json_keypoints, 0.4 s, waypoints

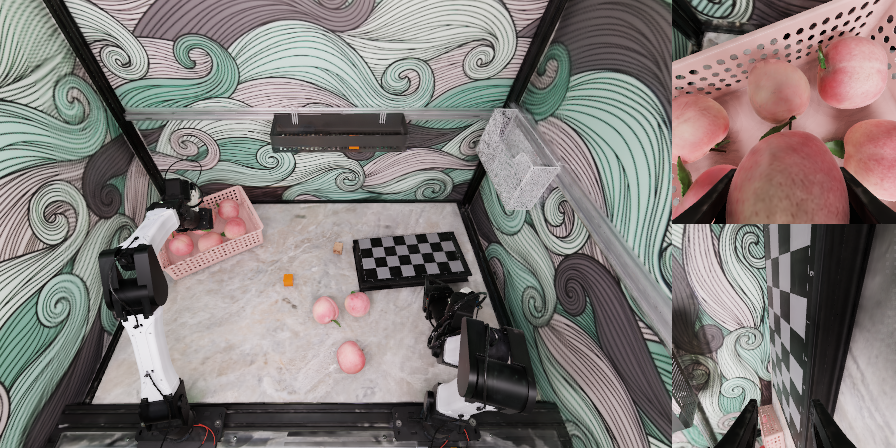R 338 -337 83, 94 9 -32, -32 -3 -95, 37. L 563 386 100, 55 10 -83, 16 -99 -2, 67. Camera -124 -68 902, 65 0 -76, 0 -100 0
{"right": {"points": [225.1, -348.2, 122.1, 347.2, -336.6, 109.8, 328.9, -338.0, 56.3]}, "left": {"points": [497.0, 373.5, 199.7, 570.0, 342.7, 99.5, 556.2, 429.1, 101.0]}}

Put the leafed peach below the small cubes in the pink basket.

{"right": {"points": [225.0, -348.1, 121.9, 347.1, -336.5, 109.5, 328.8, -337.9, 56.2]}, "left": {"points": [505.9, 374.0, 178.5, 584.3, 331.9, 82.2, 569.4, 436.9, 82.5]}}
